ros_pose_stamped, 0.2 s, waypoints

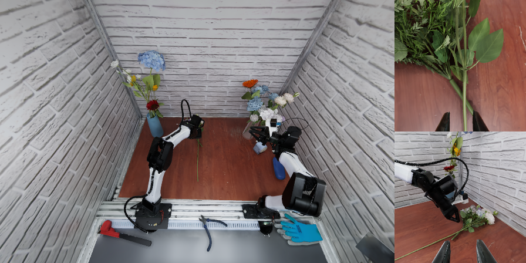R 353 -243 310, 46 89 0, 89 -46 -2, 22. L 477 71 85, 45 -17 -88, -5 -99 16, 21. Camera -131 64 894, 63 0 -78, 1 -100 1
right_pose: {position: {x: 0.3530, y: -0.2427, z: 0.3099}, orientation: {x: -0.609, y: -0.362, z: -0.601, w: 0.371}}
right_gripper: {position: 0.0223}
left_pose: {position: {x: 0.4773, y: 0.0711, z: 0.0848}, orientation: {x: 0.970, y: -0.008, z: 0.230, w: 0.083}}
left_gripper: {position: 0.0209}

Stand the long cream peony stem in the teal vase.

right_gripper: {position: 0.0218}
left_pose: {position: {x: 0.4827, y: 0.0699, z: 0.0836}, orientation: {x: 0.970, y: -0.008, z: 0.230, w: 0.083}}
left_gripper: {position: 0.0217}
